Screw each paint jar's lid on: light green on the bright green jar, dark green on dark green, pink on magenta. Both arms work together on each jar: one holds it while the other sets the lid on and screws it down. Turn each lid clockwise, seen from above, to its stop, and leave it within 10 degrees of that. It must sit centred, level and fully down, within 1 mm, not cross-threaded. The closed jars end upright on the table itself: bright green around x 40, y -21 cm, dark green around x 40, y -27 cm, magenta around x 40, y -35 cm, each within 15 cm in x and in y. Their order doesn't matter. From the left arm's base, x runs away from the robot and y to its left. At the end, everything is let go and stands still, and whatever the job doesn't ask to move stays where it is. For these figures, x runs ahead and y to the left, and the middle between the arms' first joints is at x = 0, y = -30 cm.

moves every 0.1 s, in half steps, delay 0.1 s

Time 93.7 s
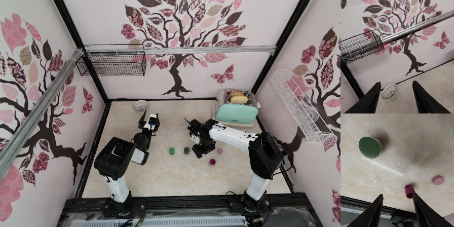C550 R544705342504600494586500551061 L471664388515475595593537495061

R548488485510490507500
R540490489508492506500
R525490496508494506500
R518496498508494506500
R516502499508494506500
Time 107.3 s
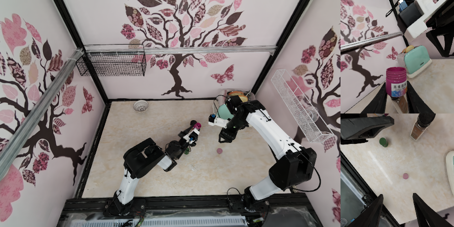C550 R565676352478597502549510587061 L534673369562480576576539448032

R527586517507472480500 L494462495507498490490
R528592515505472479500 L494462495506498492490
R528596515501472478500 L496466495506498492490
R527596514498472479500 L498476496504500495490
R525588513500474480500 L501492498
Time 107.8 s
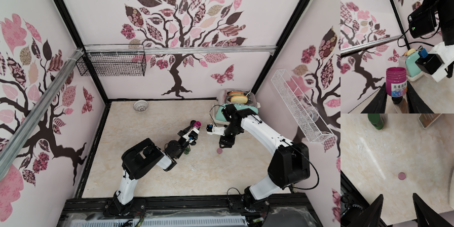C550 R569692353488599500535504594061 L533668369561476575577538449032

R523570509500478483500 L504502498
R518558506499482487500 L504504498
R514550505500486490500 L503504500
R512548501497488490500
R512544497496490492500
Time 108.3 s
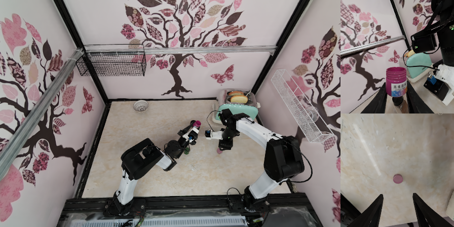C550 R572703356496600501525500597061 L533668369561475575578537450032

R511540495496492492500
R510538493496492492500
R509536491495492494500
R509536491495494494500
R510534490495494494500
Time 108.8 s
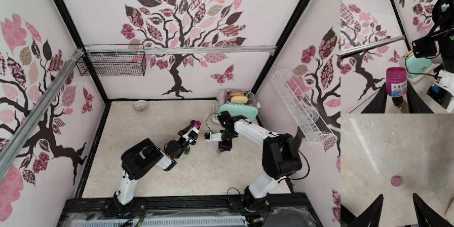C550 R573707356498600501521499598061 L533668369561475575578537450032

R510530490495496494500
R508524489494496495500
R507520487494496495500
R507518487494496495500
R508518486494498495500
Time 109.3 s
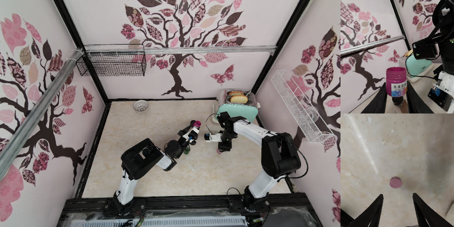C550 R573709357499600501520499598061 L533668369561476575578537449032

R508518486494498495500
R507514487494498495500
R503508492
R502504497
hold
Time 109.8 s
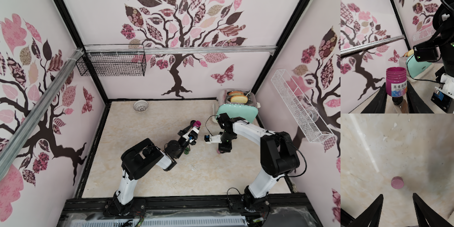C550 R574711356501600499519501598061 L533668369561476575578537449032

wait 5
R498516503
R494528508
R493528510
R493526513
R493520513506500502500
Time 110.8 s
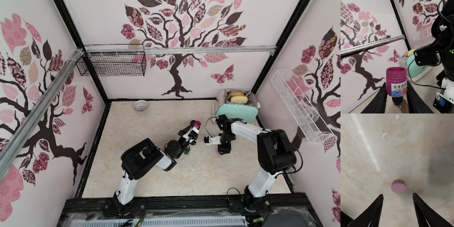C550 R574715355502600496519504598061 L533668369561476575578537449032

R493520513506500502500
R493520510
R493512513
R494510508
R495510506
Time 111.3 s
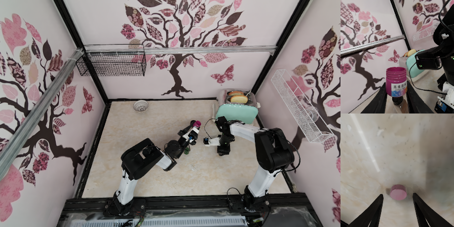C550 R574719355502600496519503598061 L533668369561476575578537449032

R497514500
R496510502
R495504506
R493500510
R494498508
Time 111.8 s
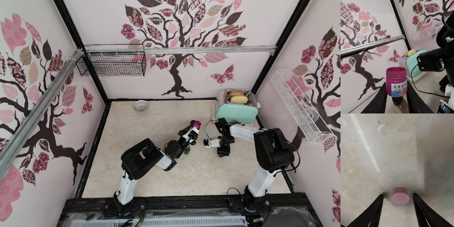C550 R574721354502600497519503598061 L533668369561476575578537449032

R494498508
R495498506
R495498506
R495498504
R496498502
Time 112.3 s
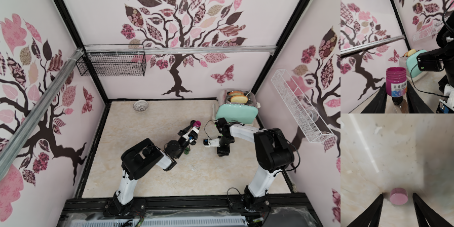C550 R574721355501600498519502598061 L533668369561476575578537449032

hold
hold
hold
R500498500499502502460
R500498500500502500460
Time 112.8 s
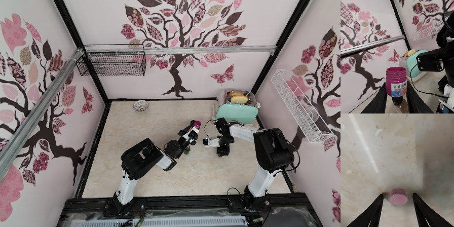C550 R574721355501600498518501598061 L533668369561476575578537449032

R500498500499502502478
R500500500499500502486
R500498500500500500486
R500498500500500500486
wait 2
R497476500500498503490
R497454500501494506490
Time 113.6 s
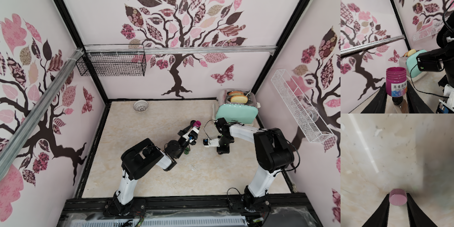C550 R574721355501600498518501598034 L533668369561476575578537449032

R489426502505486511490
R480404503509478514490
R477404501508474516490
R477406494506470516490
R475408490504468515490
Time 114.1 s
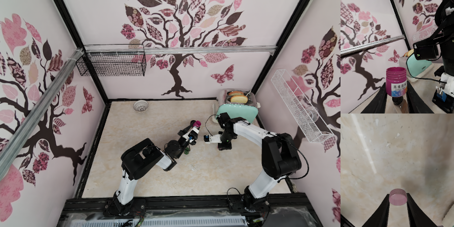C550 R572710356496600502512498599034 L533668369561476575578537449032

R473406486506466516490
R481428489505474514490
R478428486505472514490
R475424487505470514490
R471408489508468516490
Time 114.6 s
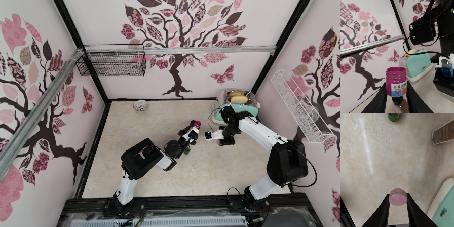C550 R568695356487599504496495600034 L533668369561476575578537449032

R475424490509474514490
R475424487509474514490
R474422484508470513490
R469406488511468515490
R475426490509474514490
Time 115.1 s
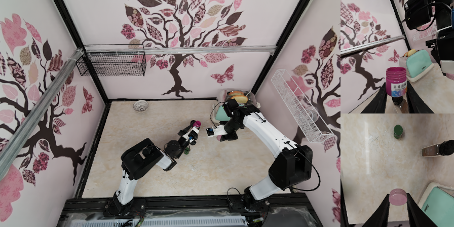C550 R564680356479598508483488598034 L533668369561476575578537449032

R474428484509474514490
R474424481511470513490
R471412486514470515490
R469410488514470515490
R472418485512470514490
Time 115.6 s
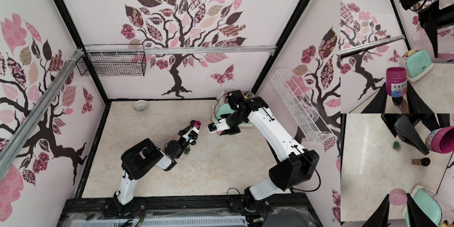C550 R560667356472595512471480594034 L533668369561476575578537449032

R479446485506476509490 L516502484501504498490
R486476485501484506490 L531506471501508498490
R491498489496490502490 L551508453501512498490
R490502493498492503490 L562514441502516501490
R490502497498492503490 L556522449500514503490
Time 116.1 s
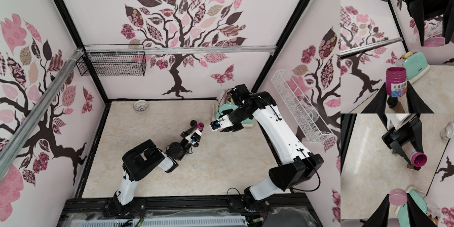C550 R558657355466593514463473589034 L538667364564474572576537446032

R490502500499494504490 L554522463500512503490
R493500500 L550516475500510503490
R494498501 L548514481500510503490
R497498500 L543516482499510504490
L530524489497506508490
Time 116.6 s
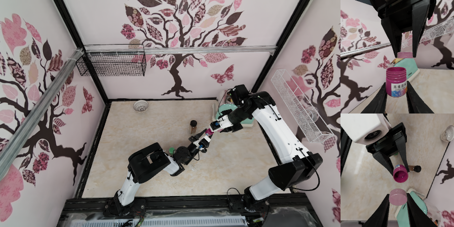C550 R557657354465593512461473588034 L548667357570472566571536440032

L524528500496504509490
L524526508496502509490
L525524510497502508490
L523524512496502509490
L522528511496502509490
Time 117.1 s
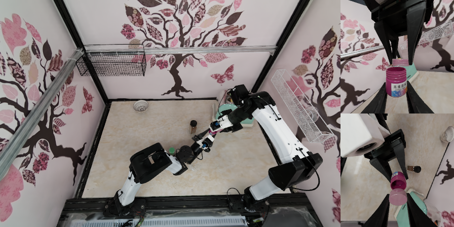C550 R557657354464593512461473588034 L553665357571471565571536439032

L522524511496502509490
L520522510497502508490
L515520506498502506490
L512520504498502506490
L509520501498502506490
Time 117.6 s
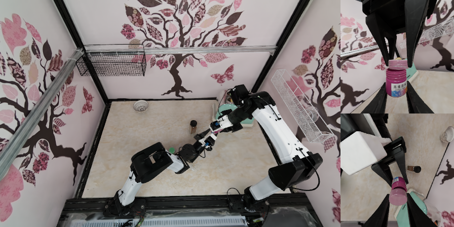C550 R557657354464593512461473588034 L555665358571473565570536439032

L507520500498502506490
L507520500498504506490
L507520500498504506490
L507520500499502504490
L504518501
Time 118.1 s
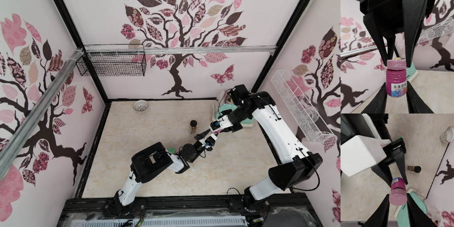C550 R557657354464593512461473588034 L556666358572473564569537438032

L502512501
hold
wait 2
R500506503
R501512506
R498520506
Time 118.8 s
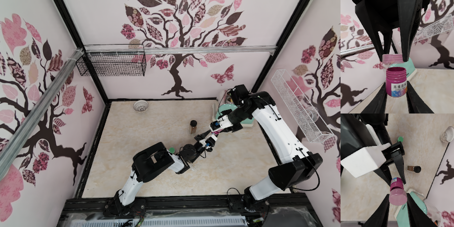C550 R557657354464593512461473588034 L556668358572475564568537437032

R495524506
R494518508
R493514510
R493514507
R495512504
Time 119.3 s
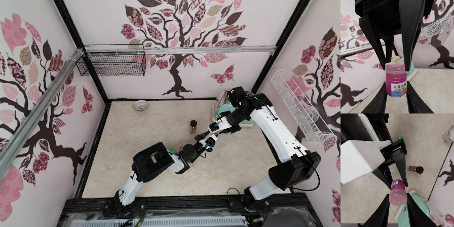C550 R556661354464593511461475588034 L556668358573475564568537437032

R496510499 L498496499
R497508498494518501490 L500494497
R497508498486538505490 L500492497
R497508498471572509490 L500494497
R497508498459600512490 L500494497
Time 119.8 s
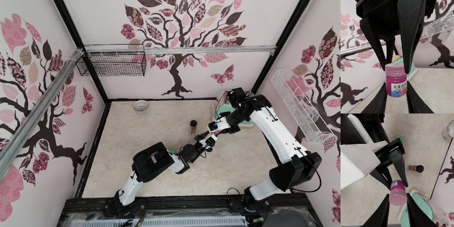C550 R556661355464593512470476592034 L556669359572476565569537438032

R497508498451618517490 L500494497
R497508498447628519490 L500492497
R496508499444634519490 L500494497
R496508499444636519490 L501494496
R497508500444638519490 L501496498
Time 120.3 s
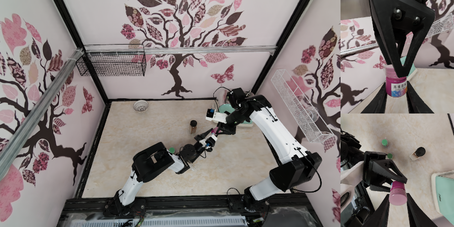C550 R556661355464592511539504592034 L556668359572475564568538438032

R499508502444640519490
R500508503444640519490
R500508503444640519490
R500508503444640519490
R500508503444640519490
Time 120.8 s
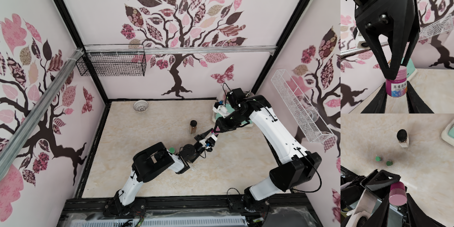C550 R556662354463592511590533529034 L556668358572475564568538438032

R500508503444640519490
R500508503444640519490
R500508503444642519490
R500510503443642518490
R500500500500500500490
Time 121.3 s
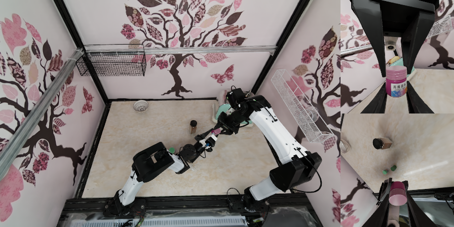C550 R556662354463592512577538449034 L557668358574475563567536436033

R500500500500500500490 L493496507503494502490
R499500502503492500490 L493496507503492502490
L498498503
hold
hold
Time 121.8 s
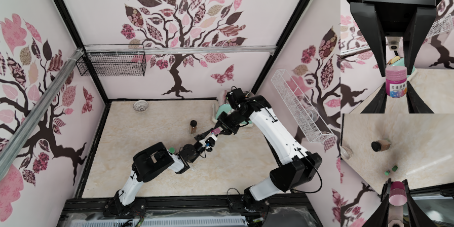C550 R555662354462592512574538444034 L556668359573475564568538437032

R503502500
R503502500493516500490
R503504500489528502490
R502504501482544504490
R500500500500500500490
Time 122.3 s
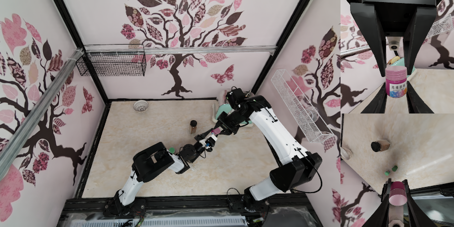C550 R555662354462592512573538443034 L556668358573475564568537437032

R500500500500500500490 L498498503
L495498504
L498498503
hold
hold
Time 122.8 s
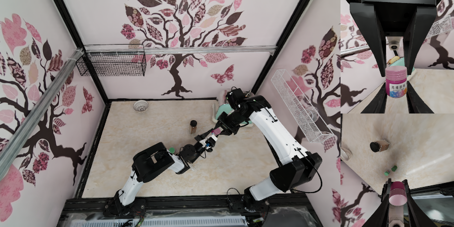C550 R556662354463592512573537442034 L557668358573475564568537437032

L499498502502500501530
L499498502502500501530
L500498500500502500520
L502500497
L504500495498506499500
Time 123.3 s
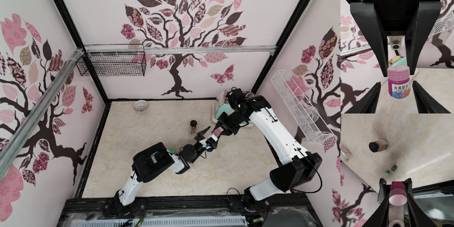C550 R556662353463592511572536440034 L556668359572475565569539439061

R499500504 L502500497
R499500504 L487498481
L474496464
R508502516 L447496454
R519504528 L431498452
R523504534 L435502460
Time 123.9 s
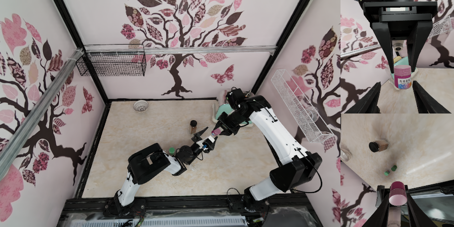C550 R556662354463592511572536440034 L550666355572475565569539439061

R517520532505490494490 L433504484
R505536524505482489490 L429508506
R501548523506478485490 L419512523
R492568514504474481490 L421510534
R485580507505472476490 L431510537496508499500
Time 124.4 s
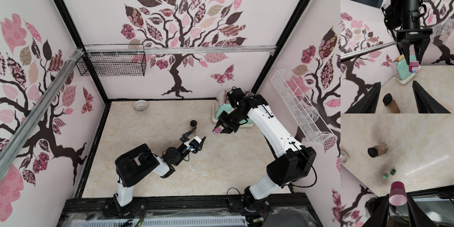C550 R559666358464593510574535443034 L536665355571474566570539440061

R479584502506470475490 L439512540496510499500
R479580505506472475490 L444516543494510501500
R480578508508472476490 L448518544494512501500
R483580507506472475490 L450518545494512501500
R490558507507480480490 L471518526494512501500
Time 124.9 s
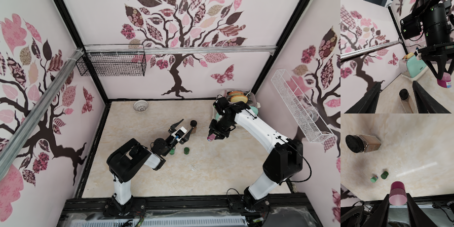C550 R553683357475597503588524458034 L520663368569473567572538442061

R491556506506480482490 L476518530494512501500
R488562503505478479490 L475520538494512501500
R482576497502474477490 L461524558493508503500
R488560499501480481490 L472534546490506503500
R490562497501480481490 L478544541488508503500
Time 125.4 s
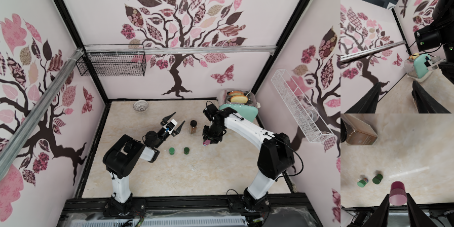C550 R549693356483599501594516469034 L511660376570470565571539442061

R491560499502478480490 L481546540486510505500
R487568493501476478490 L476544547488508503500
R493560493500480480490 L480544542488506503500
R502550497502486484490 L496548522485508504500
R507540500504490488490 L509550509485508504500
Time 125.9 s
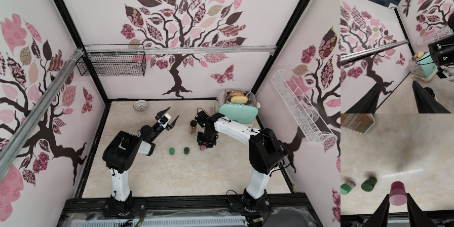C550 R545705354492600497598507481034 L504659385570469565571539442061

R507538500503490490490 L508548506485506504500
R506538499501490488490 L506546509485504504500
R506534499501492488490 L506546509486502502500
R508532496500492490490 L505546511486502502500
R508528496500492490490 L503542510486502502500
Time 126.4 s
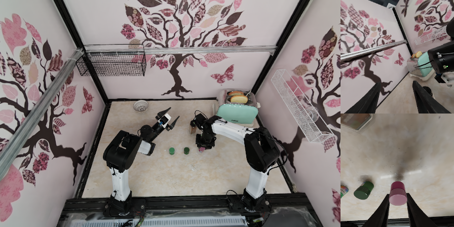C550 R545710355495600498599505484034 L504660385572470563569539440061

R508528496500492490490 L501526506492502501500
R509528494500492490490 L500508503
R509522494500494490490
R511516495500494490490
R511512495501496491490
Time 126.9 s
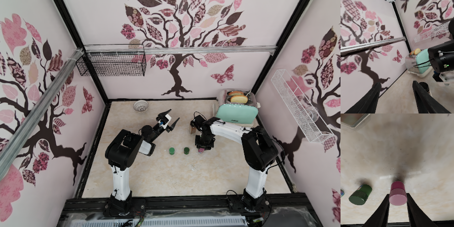C550 R544714355495600498599504486034 L505665386573474564568536437061

R511512495500496493490
R509512494500496493490
R510510493499496492490
R509508494500496493490
R506506495499498494490
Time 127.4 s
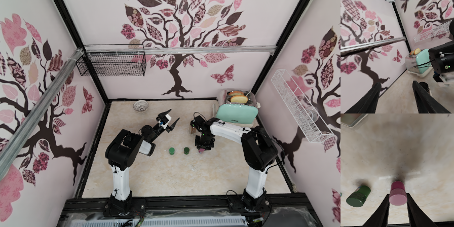C550 R545715355497600499599503487034 L505665386573475564568536437061

R505504496
hold
hold
hold
hold
R501500498500500500528
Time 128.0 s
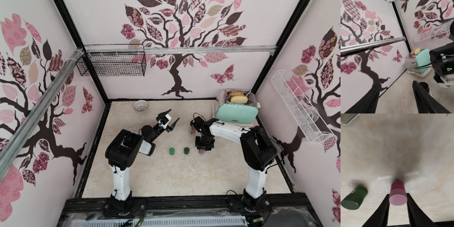C550 R545715355499600499599501488034 L505665386573475564568536437061

R501500498500500500528
R501500498500500500519
hold
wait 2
R501474498
R500448500
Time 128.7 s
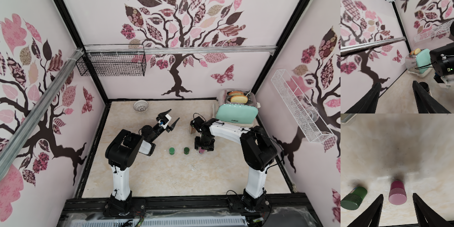C550 R546715355499600498599501488060 L505665386573475564568536437061

R513410492
R525376489
R529356469505500504500
R527354455
R520400462
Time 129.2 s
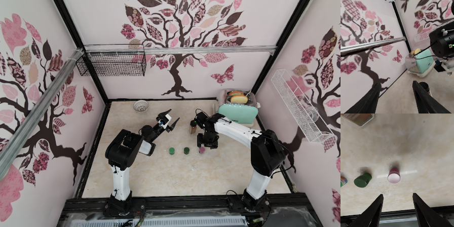C550 R548700351499600498599501489060 L505665386573474564568536437061

R516446474
R511478485
R504484495
R500484500
R498484503
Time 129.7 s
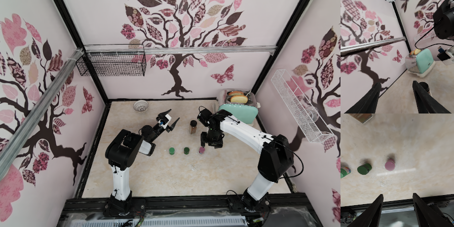C550 R551692347500600496599499489060 L505665386573474564568536437061

R496484505
R496486505
R498490503
R499492502
R499494502
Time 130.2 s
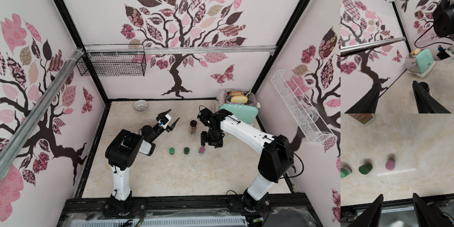C550 R550691347500600497599500489060 L505665386573474564568536437061

R499496502
hold
hold
hold
hold
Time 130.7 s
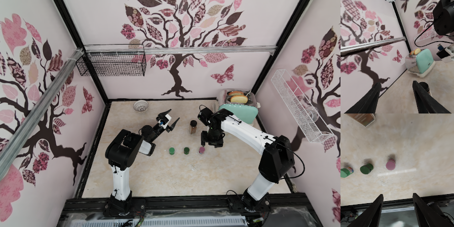C550 R550690348499600498599501488060 L505665386573474564568536437061

hold
hold
hold
hold
hold
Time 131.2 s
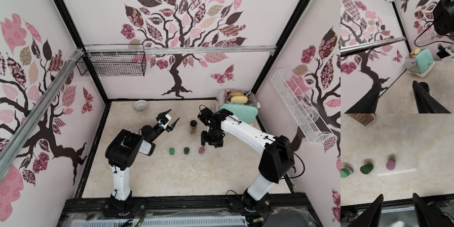C550 R550690348499600498599501488060 L505665386573474564568536437061

hold
hold
hold
hold
hold
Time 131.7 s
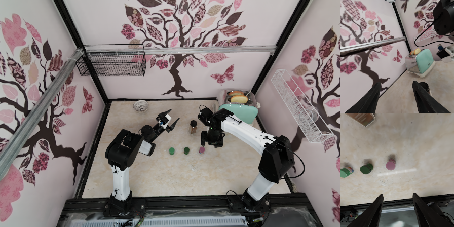C550 R550690348499600498599501488060 L505665386573474564568536437061

done
